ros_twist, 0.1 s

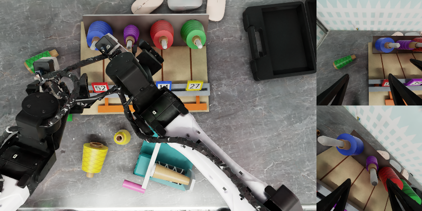R 472 43 126, 75 21 -63, 55 -73 41, 76. L 403 208 132, 82 1 -57, 1 -100 0, 85. Camera 278 -4 719, 10 -3 -99, 0 -100 3

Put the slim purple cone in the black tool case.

right_twist: {linear: {x: 0.001, y: -0.002, z: -0.006}, angular: {x: 0.00, y: 0.00, z: 0.00}}
right_gripper: {position: 0.075}
left_twist: {linear: {x: -0.004, y: 0.000, z: -0.002}, angular: {x: 0.00, y: 0.00, z: 0.00}}
left_gripper: {position: 0.086}
